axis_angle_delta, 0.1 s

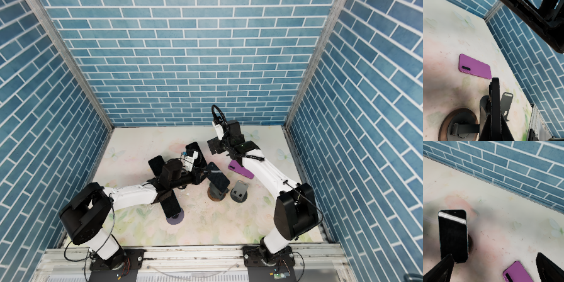R 438 -118 230, 74 31 -60, 44 -89 8, 93. L 308 -65 156, 43 -84 -32, -47 -51 72, 8. Camera -124 -76 884, 65 -1 -76, -2 -100 -1

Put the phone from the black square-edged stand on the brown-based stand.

right position: 0.0 0.0 0.0; gripper: 9.3
left position: -1.0 0.3 -2.3; rotation: 0.70 0.68 -0.22 2.8; gripper: 0.0
